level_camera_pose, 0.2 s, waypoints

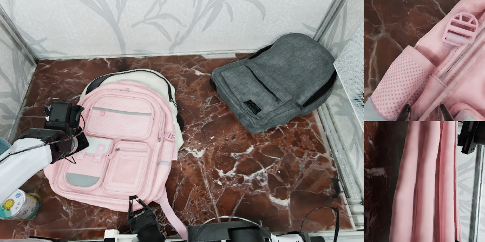R -143 725 145, -45 12 88, -6 -99 11, 42. L -361 707 315, -34 86 38, 85 11 52, 27. Camera 789, -2 87 48, 100 2 0
R464681286455512588494401511042 L410677329466586538585511552027

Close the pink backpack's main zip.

R463681285453512587493401510001 L409671335465581548585505553026
